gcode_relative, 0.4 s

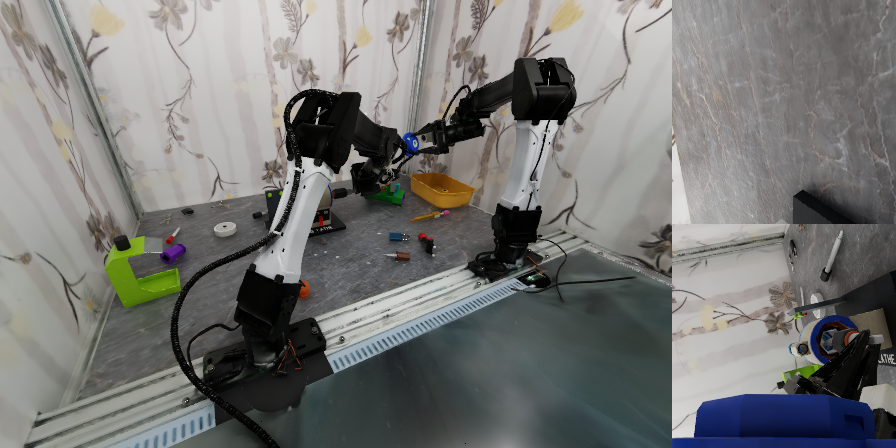R 368 -279 239, 41 87 -26, -24 -17 -95, 50. L 391 -81 104, 71 -3 -70, -70 1 -71, 12. Camera -328 326 430, 80 -37 -48, -42 -91 0

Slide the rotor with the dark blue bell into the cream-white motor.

T1 G91 G1 X0.0 Y0.0 Z0.0 A0.0 B0.0 C0.0 S8.5
T2 G91 G1 X0.0 Y8.0 Z-0.9 A0.4 B0.3 C0.4 S0.0
